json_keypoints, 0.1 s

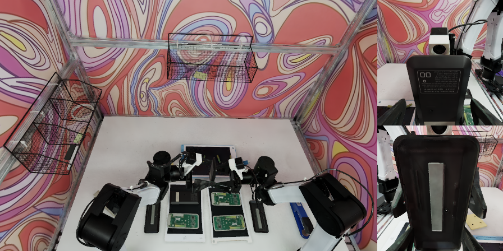R 281 -15 183, 0 100 -1, 100 0 -1, 58. L 282 5 216, 0 -100 0, -100 0 0, 79. Camera -87 114 894, 66 -4 -75, -3 -100 3
{"right": {"points": [280.4, -135.2, 183.2, 241.7, -15.1, 182.9, 320.1, -15.4, 182.3]}, "left": {"points": [282.5, 124.7, 216.8, 232.9, 4.7, 216.7, 331.8, 4.6, 216.2]}}

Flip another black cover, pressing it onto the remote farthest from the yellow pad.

{"right": {"points": [280.4, -135.2, 183.0, 262.4, -15.2, 182.4, 299.4, -15.3, 182.1]}, "left": {"points": [282.4, 124.3, 216.6, 232.4, 4.3, 216.4, 332.5, 4.3, 215.9]}}
